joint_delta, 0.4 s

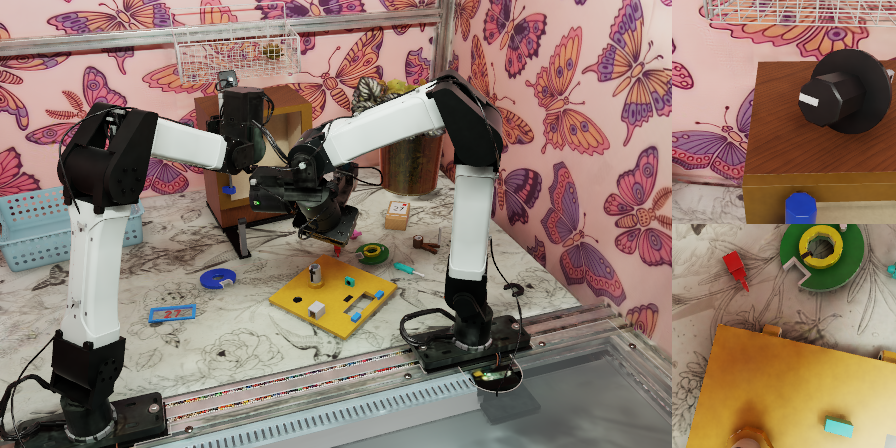R joints 60 91 65 -68 38 105, 217 -131 134, 50 -35 -79, -66 -74 -9, 40. L joints -45 111 81 20 -49 -8, 469 17 276, 99 8 -12, 8 -100 1, 27. Camera -685 148 715, 82 -26 -51, -30 -95 0

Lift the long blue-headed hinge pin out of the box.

R500500500500500500501 L518529528493531506499
